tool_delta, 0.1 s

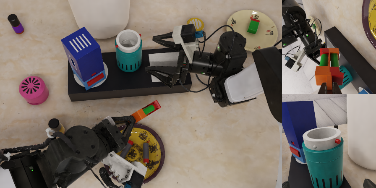R 45 641 402, -98 3 21, 21 8 97, 92. L -16 608 211, 63 43 65, -53 85 -5, 5. Camera 745, 2 91 42, 100 -2 0

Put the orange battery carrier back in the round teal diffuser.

R491499501503503493500 L500500500500500500495
